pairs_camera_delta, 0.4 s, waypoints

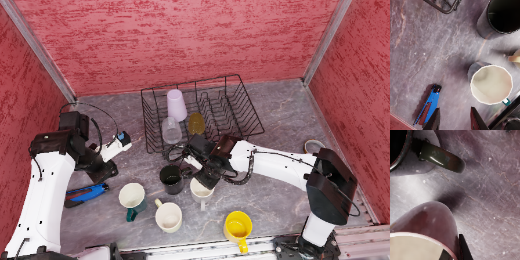R 43 169 807, -14 47 87, 61 -65 45, 8. L -256 119 712, 19 36 91, 69 62 -39, 36. Camera 854, -2 -56 -83

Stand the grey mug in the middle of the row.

R: position x=+2 y=+4 z=+7 rotation rx=+0.4 ry=+0.7 rz=+0.3 grip=-8 | L: position x=+0 y=+1 z=+0 rotation rx=-0.2 ry=-0.1 rz=+0.3 grip=-1
